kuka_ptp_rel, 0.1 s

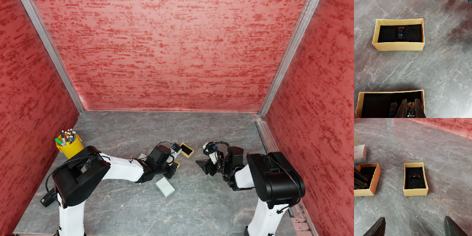R joints 6 105 28 47 -38 -17, 369 -164 59, 62 68 -40, 74 -67 0, 63. L joints -44 113 57 12 -2 -3, 347 -27 31, 54 -47 -70, -66 -75 0, 8. Camera -117 -52 815, 71 1 -71, 2 -100 0

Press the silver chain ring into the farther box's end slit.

R: PTP_REL {A1 -0.11, A2 -0.10, A3 -0.06, A4 0.03, A5 -0.10, A6 -0.08}
R: GRIP(64.0)
L: PTP_REL {A1 0.04, A2 -0.34, A3 -0.02, A4 -0.19, A5 -0.02, A6 0.08}
L: GRIP(22.5)
